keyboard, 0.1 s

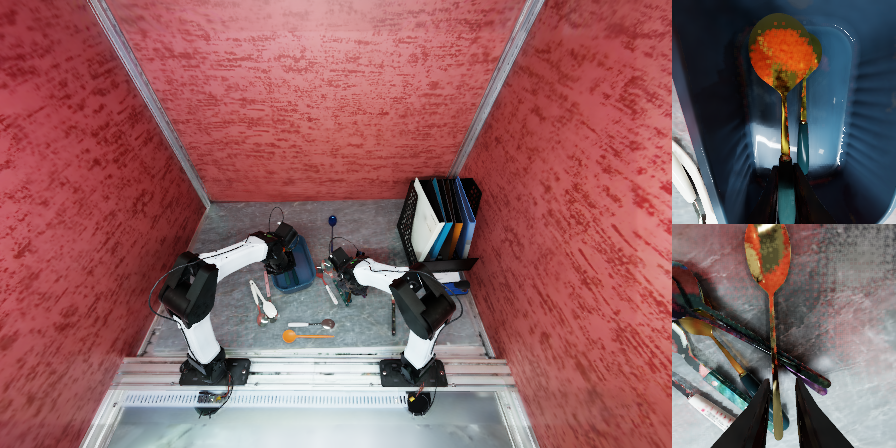R 77 874 416, 9 96 27, 96 -1 -28, 25. L -187 840 467, 4 98 20, 94 -11 33, 13. Camera 901, 1 77 64, 100 -1 0

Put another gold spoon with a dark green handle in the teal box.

R> f1 x1 L> f5 x13
